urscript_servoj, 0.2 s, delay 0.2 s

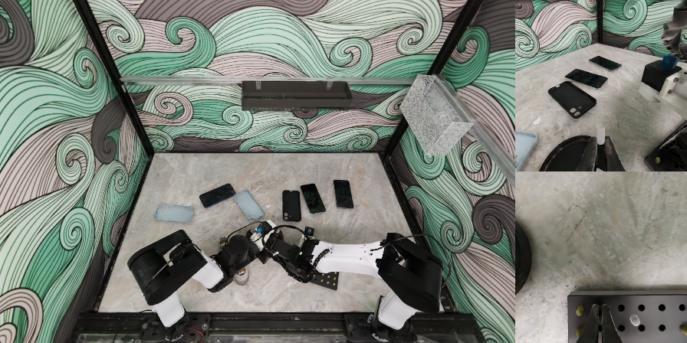R joints 61 98 50 -37 24 78, 198 -89 30, 41 -13 -90, -31 -95 0, 4. L joints -49 97 19 65 0 0, 257 2 115, 63 -74 -22, -76 -65 -1, 10. Camera -135 62 908, 64 0 -77, 0 -100 0
servoj([1.0698, 1.7066, 0.8688, -0.6530, 0.4268, 1.3647]) # right
rq_move(245) # right
servoj([-0.8550, 1.7002, 0.3247, 1.1420, -0.0006, 0.0064]) # left
rq_move(229) # left

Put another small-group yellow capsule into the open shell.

servoj([1.0718, 1.5888, 0.8508, -0.6696, 0.4171, 1.3005]) # right
rq_move(249) # right
rq_move(236) # left
